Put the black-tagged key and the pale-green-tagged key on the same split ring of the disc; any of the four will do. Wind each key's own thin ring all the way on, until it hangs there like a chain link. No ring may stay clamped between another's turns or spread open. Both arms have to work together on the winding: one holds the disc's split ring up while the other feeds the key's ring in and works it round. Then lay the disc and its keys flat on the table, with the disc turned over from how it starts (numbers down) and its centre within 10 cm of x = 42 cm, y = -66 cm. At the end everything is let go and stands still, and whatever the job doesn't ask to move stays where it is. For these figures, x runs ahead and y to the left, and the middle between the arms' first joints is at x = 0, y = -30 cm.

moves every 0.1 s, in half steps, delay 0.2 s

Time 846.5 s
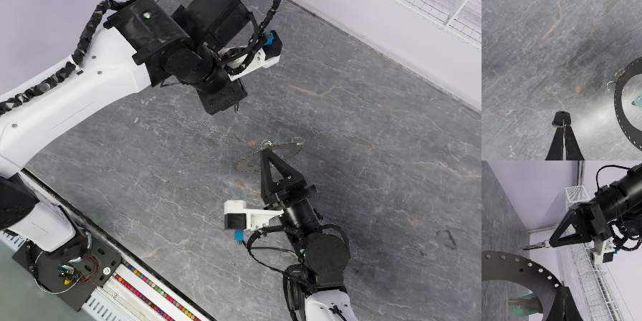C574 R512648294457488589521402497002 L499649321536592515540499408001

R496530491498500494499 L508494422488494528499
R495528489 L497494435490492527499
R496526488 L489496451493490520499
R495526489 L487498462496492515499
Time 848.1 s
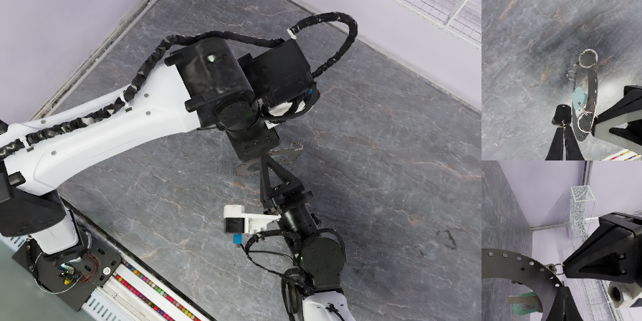C574 R511652293457490590516401496002 L508650300520598507542498409001

L485496496502498506499
L492494499
L496494501
L498494501
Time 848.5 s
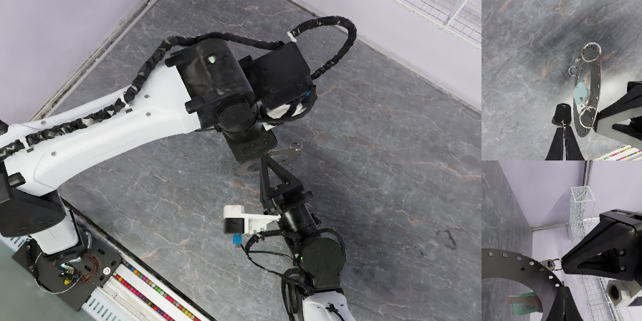C574 R511652293457490590516401496002 L506650299516598507543499410001

L500494500
L502494499
L502494499
L502496499
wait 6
L503498498
L508498494
L510498490
L513498491
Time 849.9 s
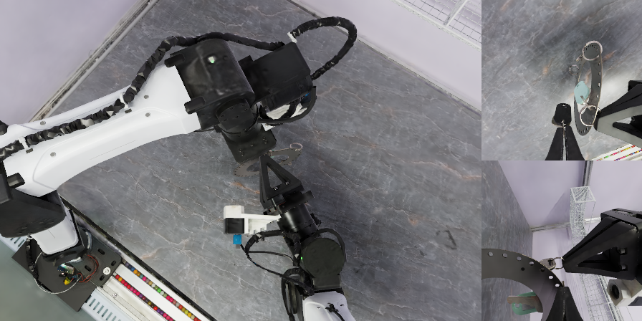C574 R511652293457490590516401497002 L505650299516598508543500410001

L512498493
L512500496
L509502499
L506506501
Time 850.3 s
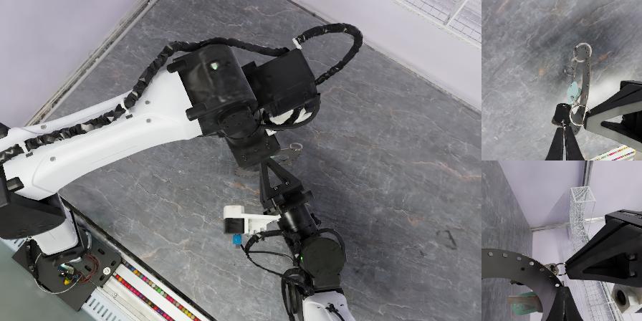C574 R511652293457490590516401497002 L507649297517598508543500410001

L505506504
L504508505
L502508503
L502508503
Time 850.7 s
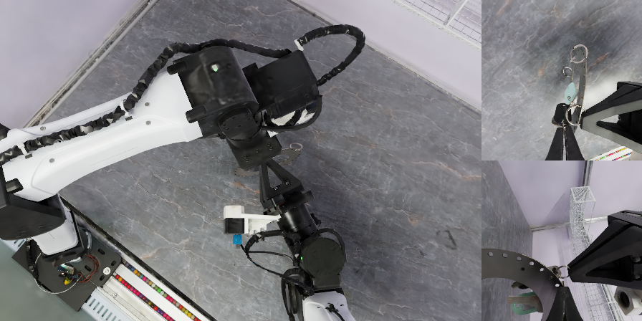C574 R511652293457490590516401497002 L507648297517598508543500410001

L502508503
L502508503
L501510502
L500510500
L500506500
hold
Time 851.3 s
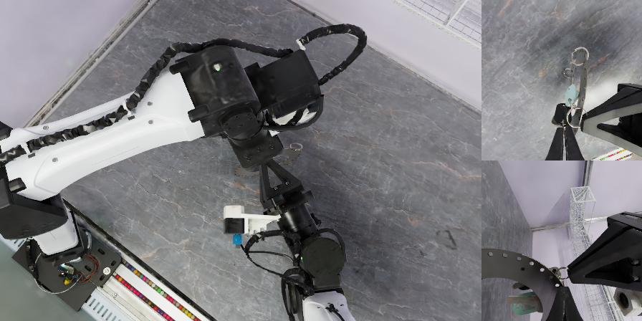C574 R511652293457490590516401497002 L508649297517598508543500410001

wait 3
L499502498
L500504497
L500504497
L500504497
L500504497
L500504497
L500504497
L499504498
L500504500
L500504500
hold
hold
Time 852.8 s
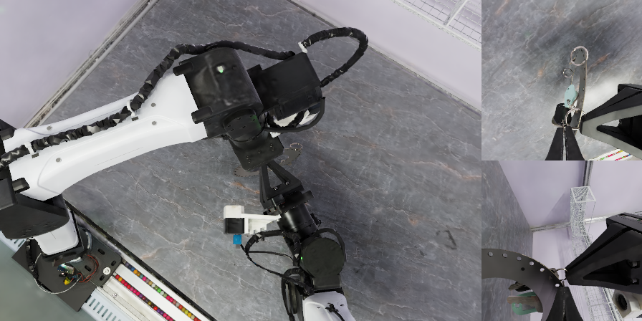C574 R511652293457490590516401497002 L508649297516598508543500410001

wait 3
L500500497
L502500496
L502498493
L504498492
L504498492
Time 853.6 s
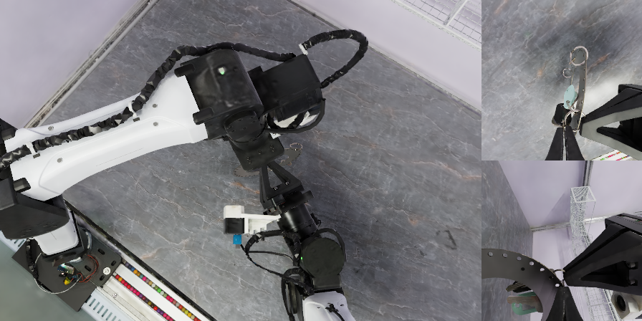C574 R511652293457490590516401497002 L508650297516598508543500410001

L504498492
L502498493
L502498493
L502498493
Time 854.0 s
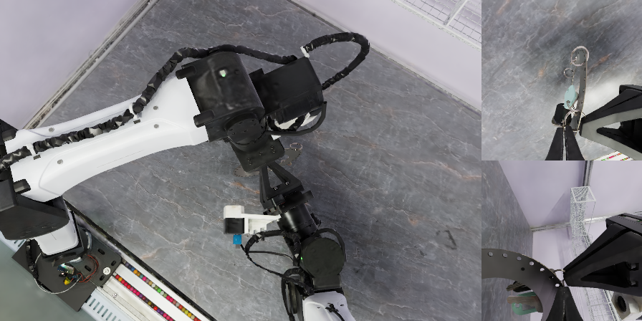C574 R511652293457490590516401497002 L508650297516598509544502410001

L502498496
L502498496
L502498496
L502498496
L502498496
L502498496
L502498496
L502498496
L502498496
L502498493
L505496489
L506496488
L507496485
R500496503 L506498488
R500496503 L506498488
R500496503 L506498488
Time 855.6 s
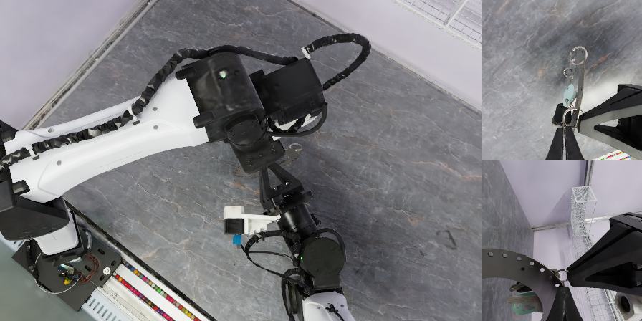C574 R511653293457490590516401497002 L508649296516598510544502410001

R500496503 L507500490
R500496503 L507498490
R500496503 L507500490
R500496503 L507500490
R500496503 L507500490
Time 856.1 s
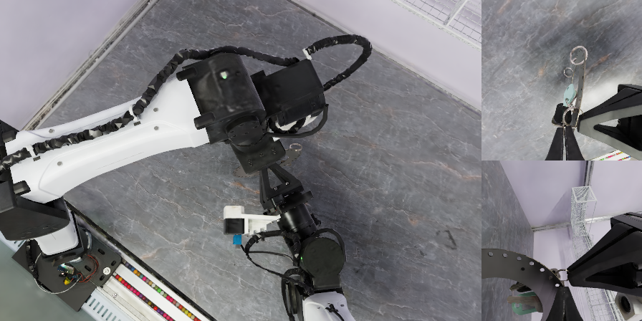C574 R511653293457490590516401497002 L508649296515598510544502410001

R500496503 L507500490
R500496503 L506500491
R500496503 L506500491
R500496503 L506500491
L506500491
R500496503 L506500491
R501496502 L506500491
R501496502 L506500491
R500496503 L506500491
R498496501 L507498492
R501496502 L507496492
R498496501 L509494491
L509492491
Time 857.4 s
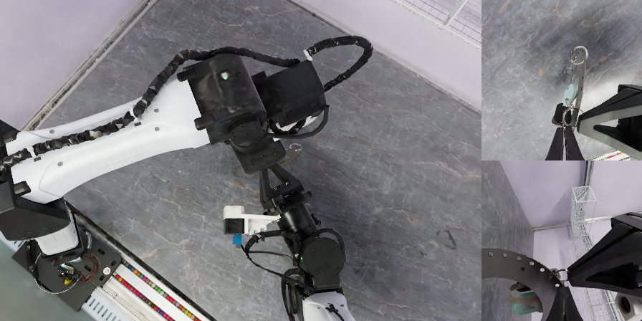C574 R511653293457490590516401497002 L508649296515598511545503411001

L507494492
L507496492
L506498491
L506498491
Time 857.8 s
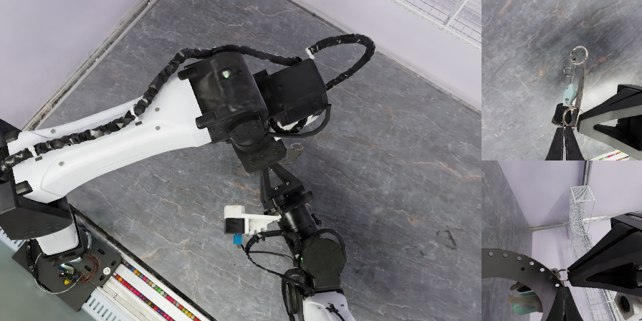C574 R512652293457489590517401496002 L509648296515598511545503411001

L506498491
L507498492
L506498491
L506498491
L507498492
L507498492
L506498491
L506498491
L506498491
L507496492
L507494492
L507492492
L510492493
R498504501 L510492493
R498506501 L510490493
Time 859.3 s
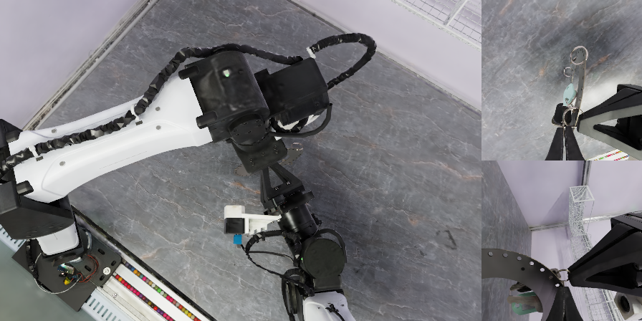C574 R512652293457489590517401496002 L509648296514598511545503411001

R496506501 L509492491
R496508501 L507494492
R496510501 L507496492
R496510501 L507496492
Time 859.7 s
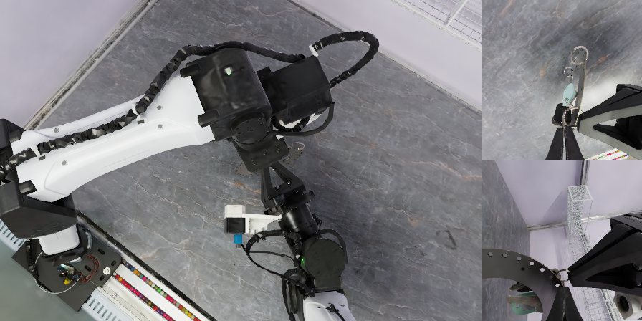C574 R512651293458488590517402495002 L509647296514598511544503411001

R496510501 L507496492
R496510501 L507496492
R496510501 L507496492
R496510501 L507496492
R496510501 L507496492
R496510501 L507496492
R496510501 L507496492
R496510501 L507496492
R496510501 L507496492
R496510501 L509494491
R496510501 L509492491
R496510501 L510490493
R496510501 L510488493
R496512501 L510488493
R496514501494498499499 L510488493496502495499
